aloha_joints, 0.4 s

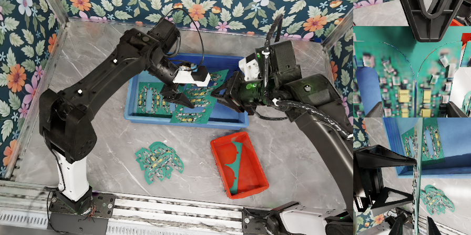R joints 26 84 86 -56 -28 52, 295 -75 264, 25 63 -73, -18 -71 -68, 22. L joints -28 115 107 -65 51 72, 323 -14 207, -22 -75 -62, -95 30 -3, 68. Camera -10 16 824, 38 2 -92, 10 -99 2
[-0.487, 2.015, 1.863, -1.139, 0.890, 1.261, 0.72, 0.451, 1.462, 1.499, -0.979, -0.487, 0.900, 0.24]

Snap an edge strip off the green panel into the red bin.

[-0.487, 2.015, 1.863, -1.139, 0.888, 1.261, 0.68, 0.450, 1.486, 1.497, -0.948, -0.489, 0.912, 0.23]
